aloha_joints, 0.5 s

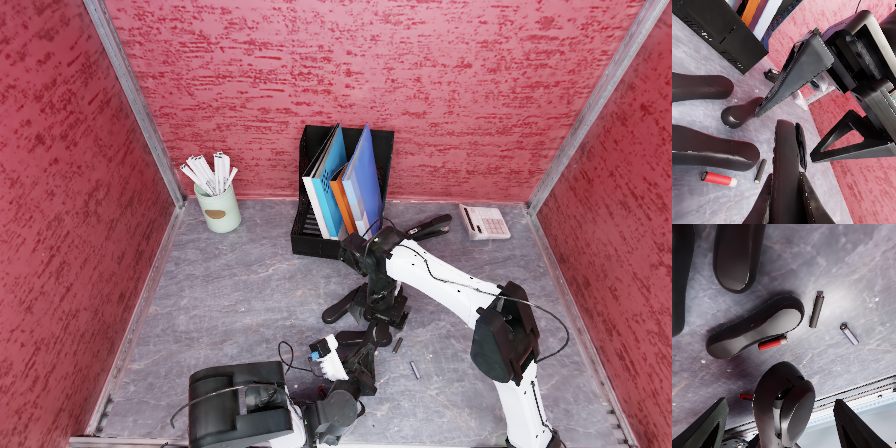R joints 44 123 111 -87 -8 70, 260 -27 118, -20 -2 -98, -44 -89 11, 80. L joints -76 103 18 74 -47 -62, 204 1 110, 87 -47 -13, -19 -58 79, 20. Camera -111 81 910, 65 -1 -76, -1 -100 1
[-1.328, 1.798, 0.314, 1.285, -0.827, -1.078, 0.21, 0.763, 2.149, 1.942, -1.517, -0.133, 1.218, 0.83]

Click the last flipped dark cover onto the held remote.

[-1.330, 1.806, 0.316, 1.290, -0.833, -0.411, 0.00, 0.798, 2.269, 2.044, -1.635, -0.061, 1.268, 0.42]
